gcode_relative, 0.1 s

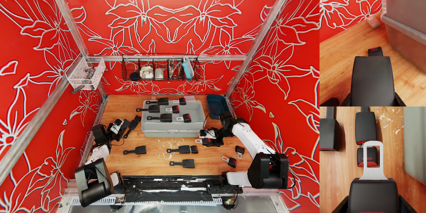R 229 -233 123, 4 44 -90, 100 -1 4, 53. L 330 319 129, 82 -40 -41, -52 -83 -23, 48. Camera -129 66 887, 65 0 -76, 0 -100 0

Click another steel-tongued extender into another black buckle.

T1 G91 G1 X0.3 Y13.8 Z4.3 A0.1 B0.6 C1.3 S11.6
T2 G91 G1 X-18.8 Y-12.7 Z2.4 A-0.5 B-0.4 C-3.4 S4.9
